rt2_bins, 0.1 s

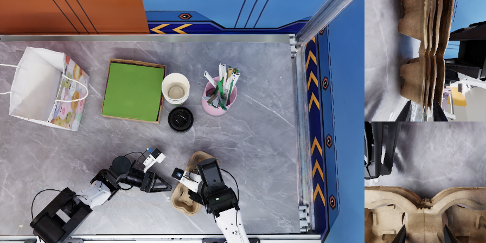R 227 -183 65, 12 32 -94, 89 -45 -3, 39. L 212 -86 49, -31 -94 -15, -2 -15 99, 26. Camera 288 -137 1152, 14 0 -99, -1 -100 0

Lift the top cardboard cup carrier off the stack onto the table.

0 128 128 128 128 128 128 166 128 128 128 128 128 128 184
